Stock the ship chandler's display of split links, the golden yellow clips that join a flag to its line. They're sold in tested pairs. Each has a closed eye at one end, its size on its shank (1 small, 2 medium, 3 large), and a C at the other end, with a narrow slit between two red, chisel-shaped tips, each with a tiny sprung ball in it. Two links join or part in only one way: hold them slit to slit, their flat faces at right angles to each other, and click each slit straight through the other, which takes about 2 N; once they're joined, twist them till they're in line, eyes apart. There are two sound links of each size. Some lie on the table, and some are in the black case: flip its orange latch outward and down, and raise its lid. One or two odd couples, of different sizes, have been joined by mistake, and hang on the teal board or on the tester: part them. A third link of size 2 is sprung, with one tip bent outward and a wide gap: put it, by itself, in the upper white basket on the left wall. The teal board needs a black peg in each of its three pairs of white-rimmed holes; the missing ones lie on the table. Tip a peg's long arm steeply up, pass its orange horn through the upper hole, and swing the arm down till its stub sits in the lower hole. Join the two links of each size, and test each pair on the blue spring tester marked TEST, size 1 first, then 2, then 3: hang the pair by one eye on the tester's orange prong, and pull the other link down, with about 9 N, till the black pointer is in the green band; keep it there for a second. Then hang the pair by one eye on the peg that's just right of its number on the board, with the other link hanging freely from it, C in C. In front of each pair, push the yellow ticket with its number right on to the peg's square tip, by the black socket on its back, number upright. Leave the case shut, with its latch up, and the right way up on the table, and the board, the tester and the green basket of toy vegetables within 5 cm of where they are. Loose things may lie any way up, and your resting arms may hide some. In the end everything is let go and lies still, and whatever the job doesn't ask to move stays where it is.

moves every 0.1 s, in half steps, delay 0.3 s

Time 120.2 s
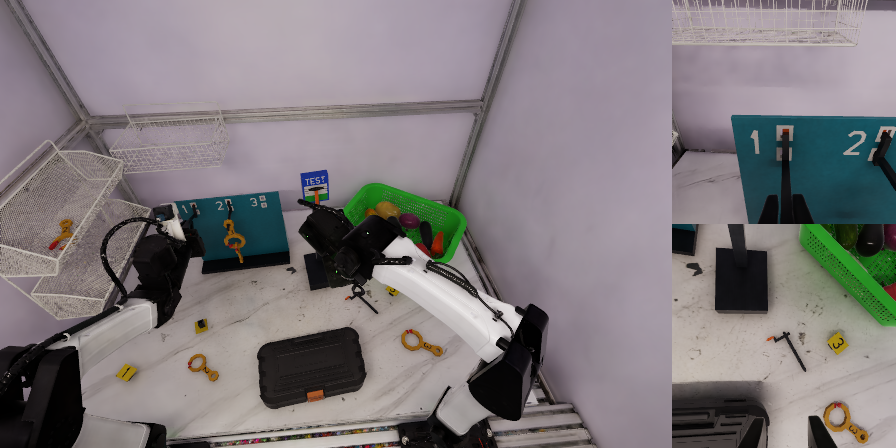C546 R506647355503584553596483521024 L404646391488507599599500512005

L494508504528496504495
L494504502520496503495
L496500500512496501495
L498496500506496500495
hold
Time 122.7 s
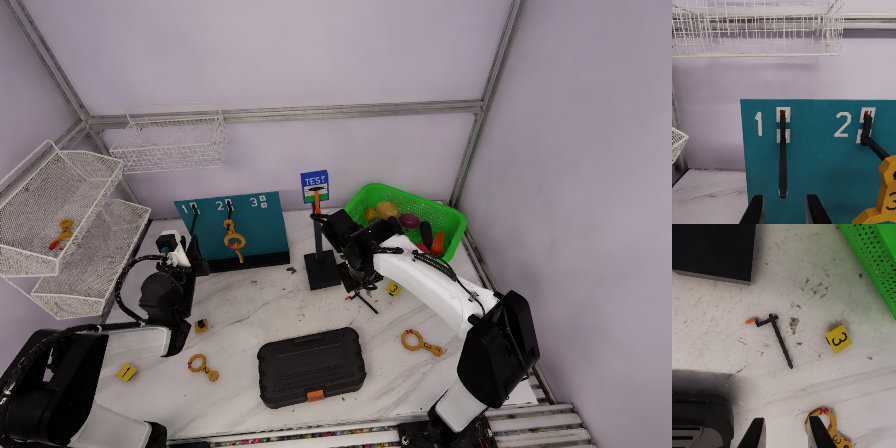C546 R513666361506592538591479535024 L405650383487487598599501514021

R496586526479466511500 L502504494
R492578524481466513500 L504500496
R485554517487472513500 L502500498
R483546513489476513500
R485540511491478513500
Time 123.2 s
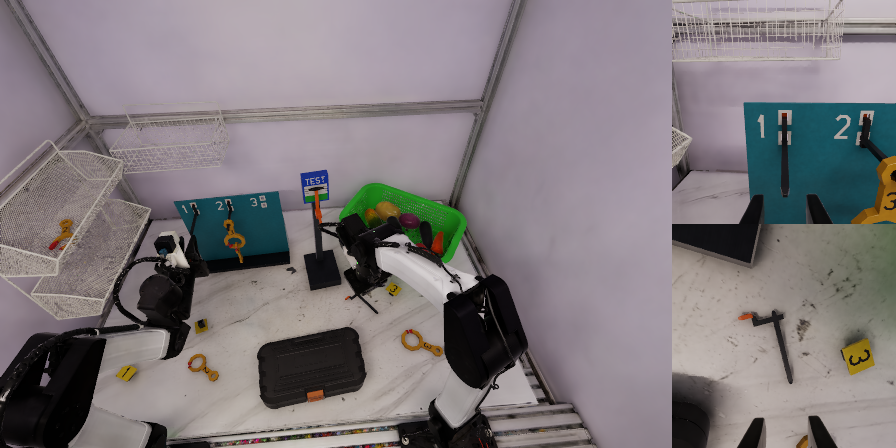C546 R517681365502597525586486549024 L405650382486487598599501514021

R489540509491480513500
R491540507489484511500
R490532505491484511500
R488526503493486512500
R488524501493488510500
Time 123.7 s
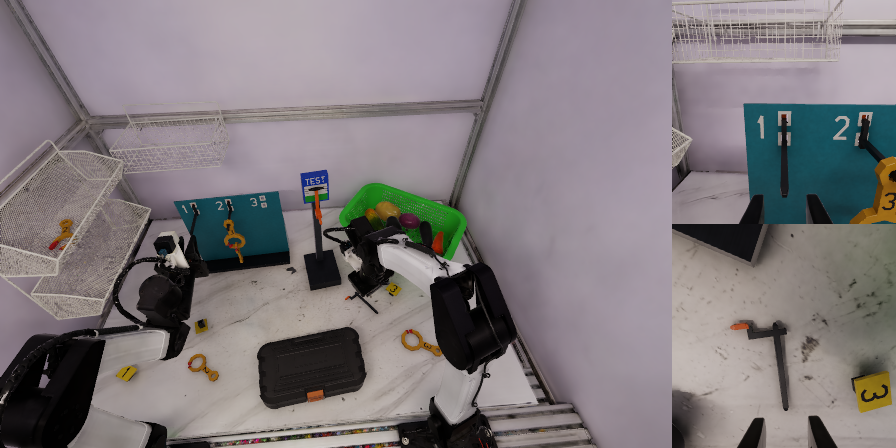C546 R519690369496598519581492558024 L405649381486486598599501514021

R490524499493490510500
R490524497491490509500
R490524497491490509500
R490518495493492508500
R488512493493492508500
